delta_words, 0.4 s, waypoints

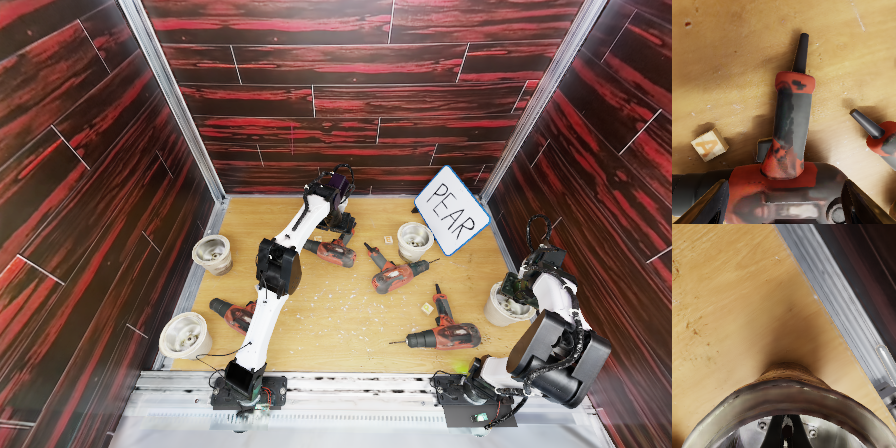R 527 804 375, 19 94 29, 84 0 -54, 3. L 0 790 616, 17 96 23, 94 -9 -32, 75. Camera 897, -1 78 63, 100 1 0

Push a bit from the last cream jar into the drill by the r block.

R left 5 up 12 near 8 tipnear 1 tipleft 1 close 3 L up 1 open 1
